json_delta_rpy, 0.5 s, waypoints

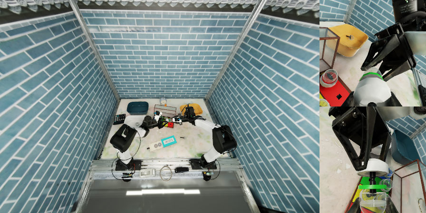R 334 -60 151, 13 90 -41, 86 9 49, 30. L 320 -9 159, 31 -95 -11, -81 -32 49, 40. Camera -107 61 891, 63 -1 -77, -1 -100 1

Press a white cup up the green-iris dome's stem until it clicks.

{"right": {"position": {"x": 0.7, "y": -0.1, "z": 0.0}, "rotation": {"roll": 0.0, "pitch": -0.1, "yaw": 0.0}, "grip": 0.21}, "left": {"position": {"x": 4.4, "y": -16.1, "z": -4.8}, "rotation": {"roll": 0.0, "pitch": 0.1, "yaw": 0.1}, "grip": 0.32}}
